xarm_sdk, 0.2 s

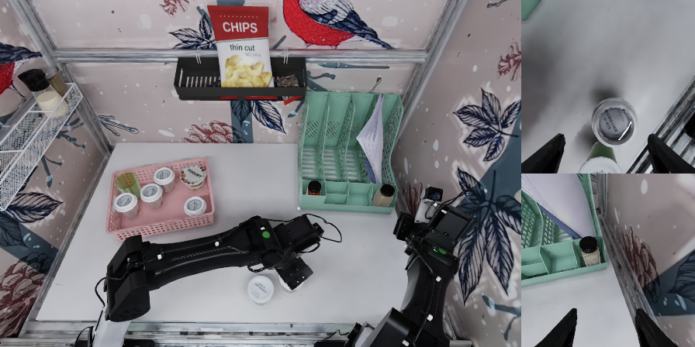R 301 -478 187, 77 -24 -59, -30 -95 -1, 54. L 198 -146 133, 22 -31 -93, -83 -56 -1, 80. Camera -110 -65 877, 64 0 -77, 1 -100 0
right.set_servo_cartesian([301.0, -478.2, 186.5, -179.5, -53.9, -18.0])
right.set_gripper_position(538)
left.set_servo_cartesian([198.2, -146.3, 132.7, -179.4, -22.3, -56.1])
left.set_gripper_position(795)

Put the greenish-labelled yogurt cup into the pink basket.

right.set_servo_cartesian([301.1, -477.9, 186.3, -179.4, -53.9, -18.0])
right.set_gripper_position(541)
left.set_servo_cartesian([190.6, -149.0, 113.7, -180.2, -20.6, -57.3])
left.set_gripper_position(792)
